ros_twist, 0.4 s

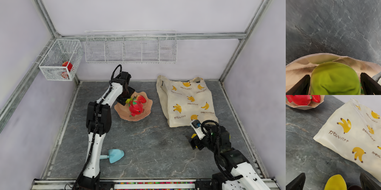R 245 -217 129, 74 33 -59, 53 -82 22, 91. L 534 163 60, 32 -9 -94, 77 -56 31, 83. Camera -112 57 891, 63 0 -78, -1 -100 -1

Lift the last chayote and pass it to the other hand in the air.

right_twist: {linear: {x: -0.014, y: 0.149, z: 0.118}, angular: {x: 1.34, y: 0.17, z: -0.15}}
right_gripper: {position: 0.092}
left_twist: {linear: {x: -0.001, y: 0.000, z: -0.001}, angular: {x: 0.00, y: 0.00, z: 0.00}}
left_gripper: {position: 0.080}
